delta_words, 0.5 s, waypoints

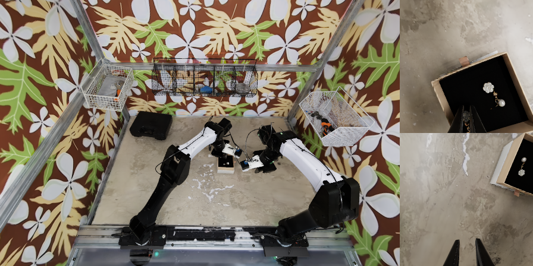R 266 733 371, -18 98 -1, -26 -4 96, 21. L 138 810 488, 37 93 -8, -45 11 -89, 10. Camera 885, 0 78 63, 100 0 0

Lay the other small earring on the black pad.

R right 0 tipaway 0 close 1 L right 5 down 2 near 3 cw 1 tipright 1 close 4
